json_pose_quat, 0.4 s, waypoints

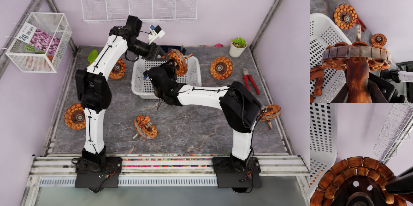R 407 -27 221, 94 -29 -15, 21 20 96, 31. L 408 9 260, -4 -88 -48, -61 -36 71, 26. Camera -189 42 872, 51 1 -86, 0 -100 -2
{"right": {"position": [0.407, -0.027, 0.221], "rotation": [0.569, 0.548, 0.524, 0.318], "gripper": 0.031}, "left": {"position": [0.408, 0.009, 0.260], "rotation": [0.489, 0.810, -0.287, 0.147], "gripper": 0.026}}

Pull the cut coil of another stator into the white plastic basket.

{"right": {"position": [0.407, -0.026, 0.222], "rotation": [0.568, 0.550, 0.520, 0.323], "gripper": 0.000}, "left": {"position": [0.404, 0.015, 0.259], "rotation": [0.490, 0.810, -0.289, 0.144], "gripper": 0.018}}
